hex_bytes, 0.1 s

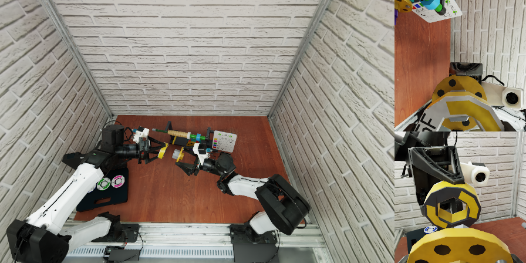R -66 612 360, -95 -17 26, 25 5 97, 76. L -150 584 373, 91 33 26, 33 -94 3, 66. Camera 881, 0 78 63, 100 0 0

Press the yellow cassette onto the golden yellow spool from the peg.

7E97F68198188078034328057FF8028008008005C6
